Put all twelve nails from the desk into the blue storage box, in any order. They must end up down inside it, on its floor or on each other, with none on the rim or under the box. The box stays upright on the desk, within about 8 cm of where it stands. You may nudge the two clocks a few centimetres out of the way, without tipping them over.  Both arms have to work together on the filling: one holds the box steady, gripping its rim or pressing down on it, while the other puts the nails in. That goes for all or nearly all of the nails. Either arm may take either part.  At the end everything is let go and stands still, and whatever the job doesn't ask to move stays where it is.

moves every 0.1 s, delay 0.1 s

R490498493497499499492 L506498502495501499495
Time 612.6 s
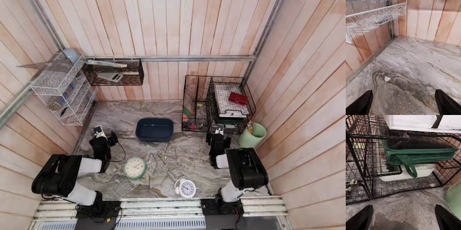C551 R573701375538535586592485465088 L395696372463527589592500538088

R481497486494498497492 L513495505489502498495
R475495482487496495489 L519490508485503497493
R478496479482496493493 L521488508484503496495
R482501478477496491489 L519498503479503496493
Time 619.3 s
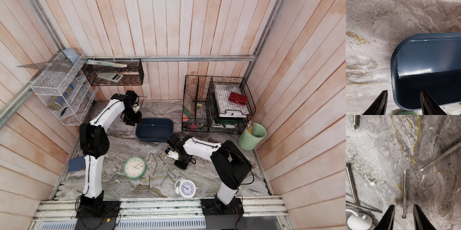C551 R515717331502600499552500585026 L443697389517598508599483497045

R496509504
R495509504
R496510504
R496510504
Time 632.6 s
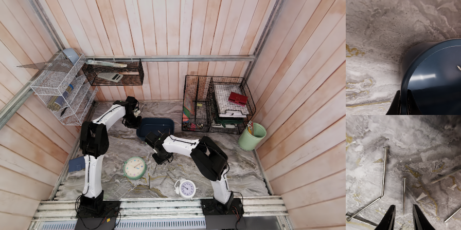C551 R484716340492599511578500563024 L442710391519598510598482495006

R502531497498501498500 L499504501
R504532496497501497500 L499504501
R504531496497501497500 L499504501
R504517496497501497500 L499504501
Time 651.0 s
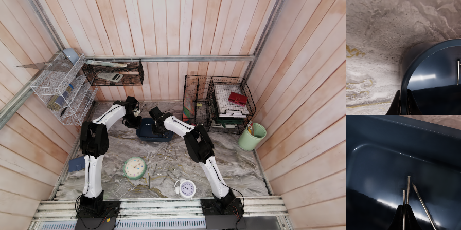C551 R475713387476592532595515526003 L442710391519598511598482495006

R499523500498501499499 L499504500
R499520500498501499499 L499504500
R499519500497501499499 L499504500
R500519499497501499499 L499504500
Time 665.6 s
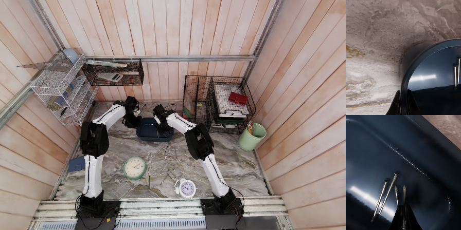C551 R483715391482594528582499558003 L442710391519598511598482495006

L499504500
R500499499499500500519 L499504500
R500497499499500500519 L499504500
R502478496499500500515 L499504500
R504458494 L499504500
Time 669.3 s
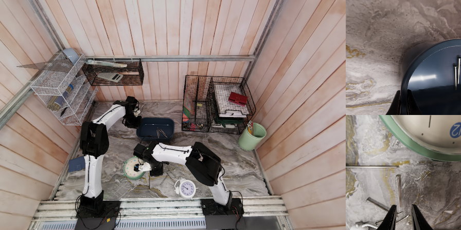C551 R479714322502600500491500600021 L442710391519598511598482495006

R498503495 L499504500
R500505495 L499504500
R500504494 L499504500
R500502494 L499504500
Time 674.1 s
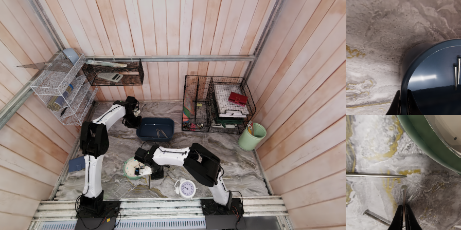C551 R479718320500600500487500599003 L442710392519598511598482495006

R499458516 L499504499
R502457521 L499504499
R505469516 L499504499
R508481508 L499504499
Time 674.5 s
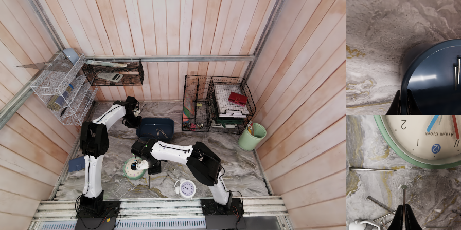C551 R475708324498600501486498599003 L442710392519598511598482495006

R509493500498500497499 L499504499
R507495499499500497499 L499504499
R504494500 L499504499
R503494501 L499504499
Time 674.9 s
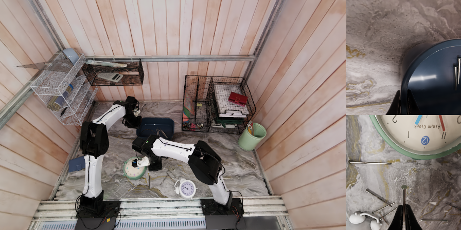C551 R477706326500600500487500599003 L442710392519598511598482495006

R501495502 L499504499
R501496502 L499504499
R500497502 L499504499
R500498502 L499504499
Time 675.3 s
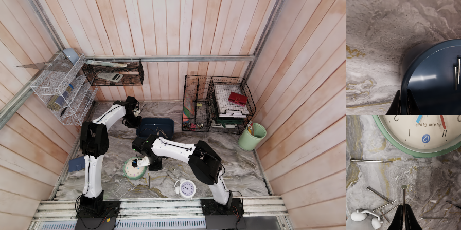C551 R478705325501600500487500599003 L442710392519598511598482495006

R500498501 L499504499
L499504499
L499504499
L499504499
R501496516502506502499 L499504499
R503493531504511504499 L499504499
R502492532505511504499 L499504499
R503492537506514504499 L499504499
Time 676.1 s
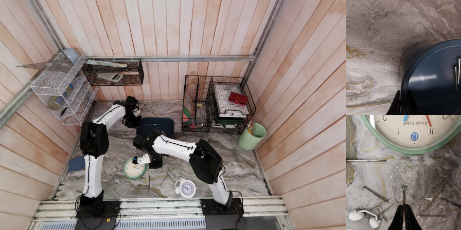C551 R478704330499600501491499600003 L442710392519598511598482495006

R500493538506514505499 L499504499
R498493538506514506499 L499504499
R499495542506516506499 L499504499
R501497545505517506499 L499504499
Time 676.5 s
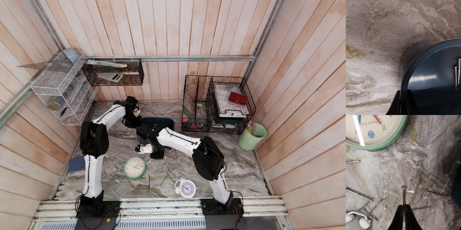C551 R480699341494600507505493600003 L442710392519598511598482495006

R500499542505516505499 L499504499
R499503543504516505499 L499504499
R499506543503517505499 L499504499
R499508541502516505499 L499504499
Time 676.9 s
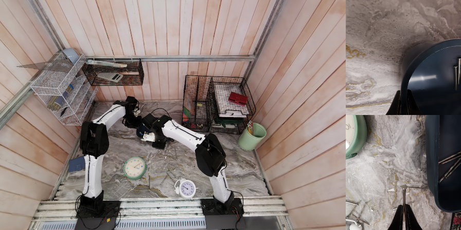C551 R481694354489598515522488597003 L442710392519598511598482495006

R499507543503516506499 L499504499
R499506545503517507499 L499504499
R497506542503516507499 L499504499
R496512544502516508499 L499504499
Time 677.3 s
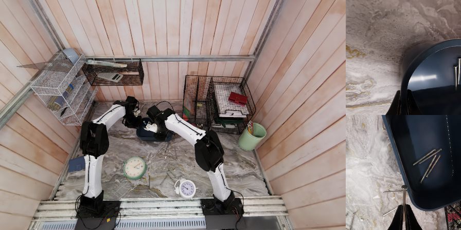C551 R483692367486597521538486592003 L442710392519598511598482495006

R495518545502516508499 L499504499
R494522542501515508499 L499504499
R493533537501513508499 L499504499
R490540531500511507499 L499504499
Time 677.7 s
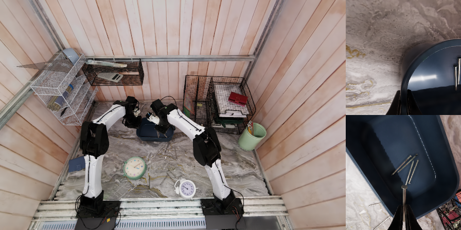C551 R484694380484595526552486584003 L442710392519598511598482495006

R488543527500508507499 L499504499
R489540520500506505499 L499504499
R491538515500504504499 L499504499
R492535511500503503499 L499504499
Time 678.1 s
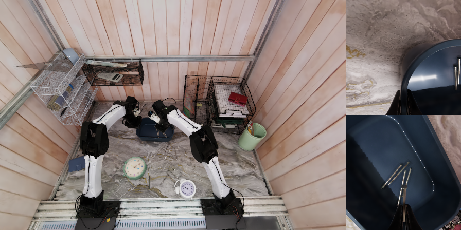C551 R483701387482594529559487580003 L442710392519598511598482495006

R492536508499502503499 L499504499
R493538507498502502499 L499504499
R495536505498502501499 L499504499
R495534505 L499504499
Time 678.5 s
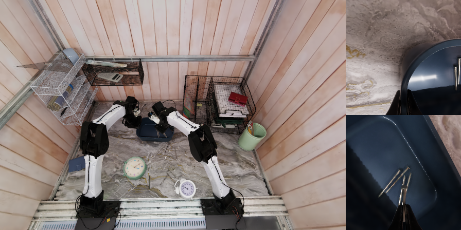C551 R482705388480593530560487579003 L442710392519598511598482495006

R496532504 L499504499
R496531504 L499504499
R497532503 L499504499
R498531502 L499504499
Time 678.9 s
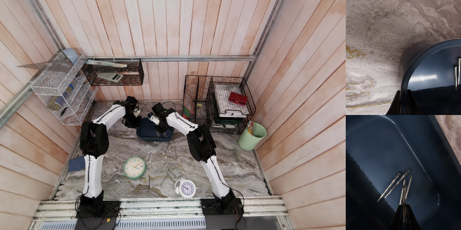C551 R481708389480593531560487579003 L442710392519598511598482495006

R498528501 L499504499
R498526501497501501499 L499504499
R498524501 L499504499
R499524501 L499504499
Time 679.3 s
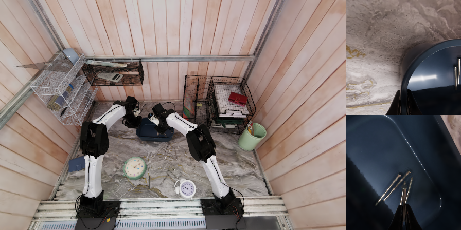C551 R481710390480593531560487579003 L442710392519598511598482495006

R499524501 L499504499
R499522499 L499504499
R499513499 L499504499
R499504500 L499504499
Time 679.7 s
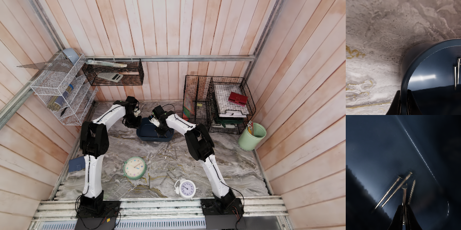C551 R481715390480594529560489579003 L442710392519598511598482495006

R500503499 L499504499
L499504499
L499504499
L499504499
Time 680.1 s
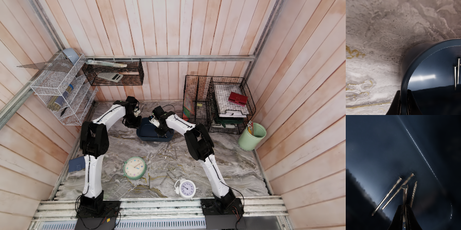C551 R481716390480594528561489579003 L442710392519598511598482495006

R500497500500500500519 L499504499
R500496500500500500519 L499504499
R502477497500500500515 L499504499
R504458495 L499504499
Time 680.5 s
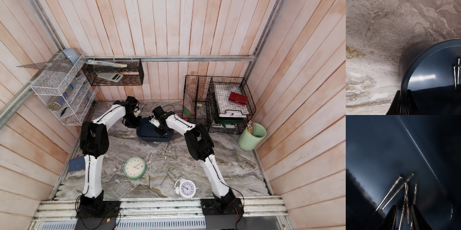C551 R481716390480594528561490579020 L442710392519598511598482495006

R507438491500506500500 L499504499
R508421490500512502500 L499504499
R507431491501511502500 L499504499
R515435481500516502500 L499504499
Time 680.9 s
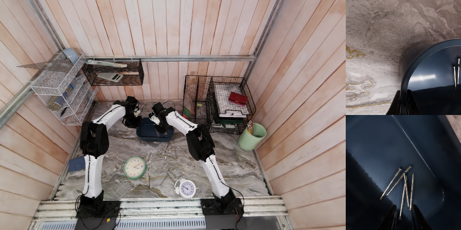C551 R482706388481595526565492575021 L442710392519598511598482495006

R523444468498520501500 L499504499
R528460457497522500500 L499504499
R528471454498521500500 L499504499
R524481458499519500500 L499504499
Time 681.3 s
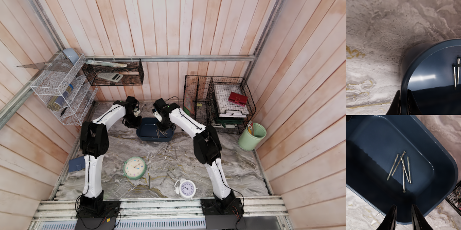C551 R488694379484596525578496563021 L442710392519598511598482495006

R521490464501519501500 L499504499
R520494468503520502500 L499504499
R518495471504519502500 L499504499
R516496474505519503500 L499504499
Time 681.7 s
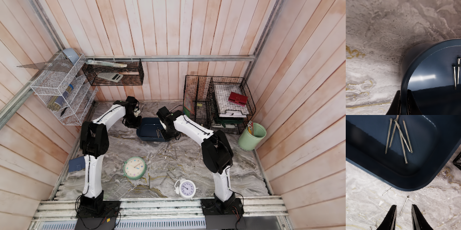C551 R497697365491597521588498548021 L442710392519598511598482495006

R514499477506520503500 L499504499
R514503478506519503500 L499504499
R511510483506517502500 L499504499
R507513489507514503500 L499504499
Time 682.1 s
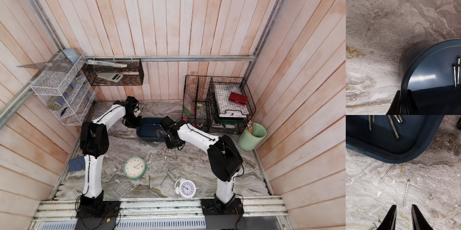C551 R502702354495598521595499531021 L442710392519598511598482495006

R505513494507512502500 L499504499
R503509498507510502500 L499504499
R499503503508506503500 L499504499
R497501506508503503500 L499504499
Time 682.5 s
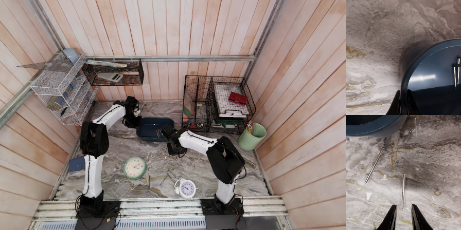C551 R505711349497598520598499520021 L442710392519598511598482495006

R497500506507501502500 L499504499
R497498506507501501500 L499504499
R498499505506500500500 L499504499
R500501504505500499500 L499504499
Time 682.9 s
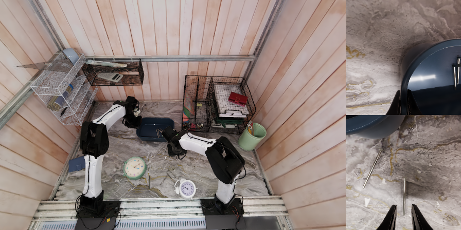C551 R505714350495597523598501517021 L442710392519598511598482495006

R500502503504500499500 L499504499
R500504503504500498500 L499504499
R501503502504500498500 L499504499
R501502501503499498500 L499504499
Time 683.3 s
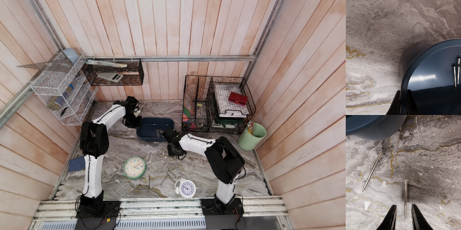C551 R504715350494597524599502517021 L442710392519598511598482495006

R501499501503499498500 L499504499
R501497502503499498500 L499504499
R501497502503499498500 L499504499
R501497501503499497500 L499504499
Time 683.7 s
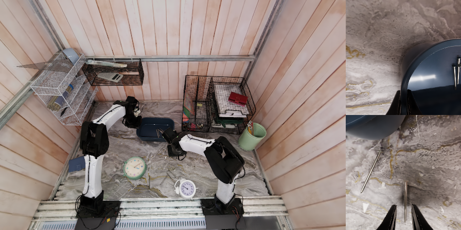C551 R504716350494597525599502517021 L442710392519598511598482495006

R501498501503499498500 L499504499
R501498501 L499504499
R502498501 L499504499
R501497501 L499504499
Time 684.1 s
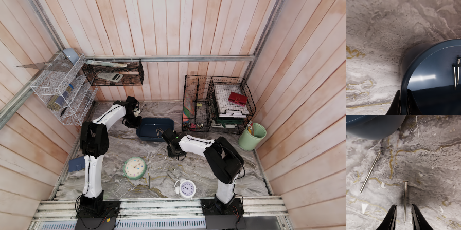C551 R505716350496596526598500517021 L442710392519598511598482495006

R500497501 L499504499
R500497501 L499504499
R499497501 L499504499
R499497500 L499504499
R499497500 L499504499
R500497500 L499504499
R500498500 L499504499
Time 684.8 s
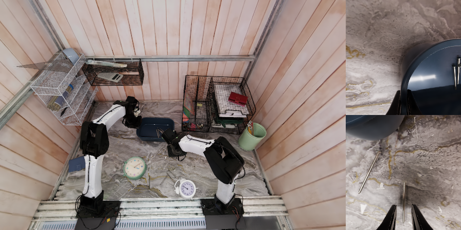C551 R505716350496596527598499517021 L442710392519598511598482495006

L499504499
L499504499
L499504499
R500507500499503499500 L499504499
R500513499499505499500 L499504499
R500518499499505499500 L499504499
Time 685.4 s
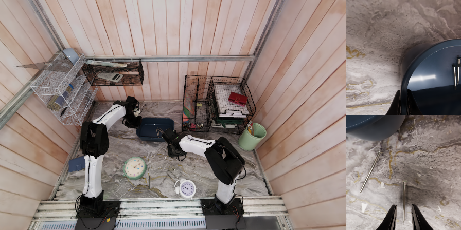C551 R505716351496596528599499517021 L442710392519598511598482495006

R501523498498504499500 L499504499
R501525498498503498500 L499504499
R501524499498502498500 L499504499
R500523500 L499504499
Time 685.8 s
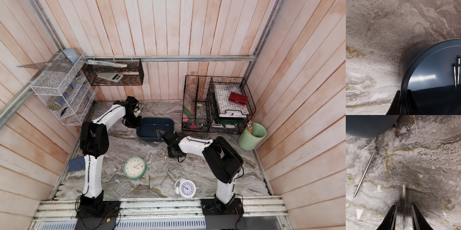C551 R505719350496596528599500515021 L442710392519598511598482495006

R501526499498502498500 L499504499
R503516497497502498500 L499504499
R504506495496502497500 L499504499
R504506494495502497480 L499504499
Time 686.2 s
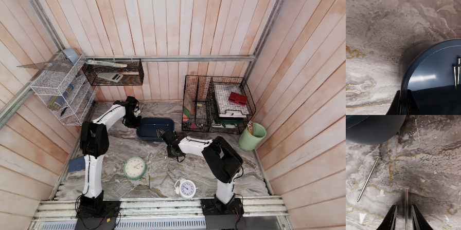C551 R504719352495595530599501515021 L442710392518598511598482495006

R504506494495502497480 L499504499
R503506495496502498493 L499504499
R502506496496501498500 L499504499
R502506496496501498500 L499504499
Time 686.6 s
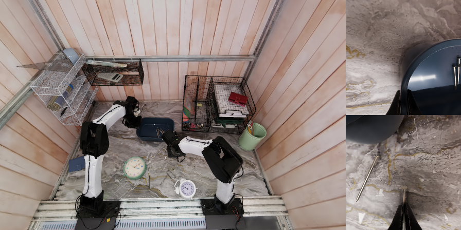C551 R504719352496595530599500515003 L442710392518598511598482495006

R502506496496501498500 L499504499
R502497496496501498499 L499504499
R501488497497501499499 L499504499
R500470499 L499504499
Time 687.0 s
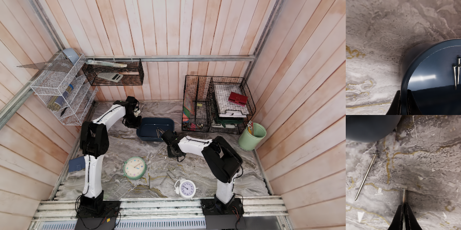C551 R505719351498596528599498514003 L442710392518598511598482495006

R497453502 L499504499
R493441507 L499504499
R492438508 L499504499
R496458503 L499504499
